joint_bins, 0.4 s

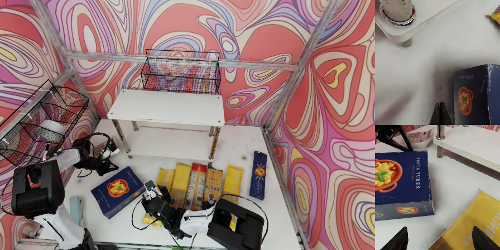R joints 70 106 45 32 27 14, 232 97 84, 70 57 -43, 63 -78 0, 71. L joints 17 106 64 -41 38 55, 356 309 56, 28 -55 -78, -67 -70 26, 0. Camera -61 -64 861, 68 2 -74, 5 -100 2

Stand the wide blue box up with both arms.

133 139 141 126 125 126 190 126 135 137 115 122 138 0
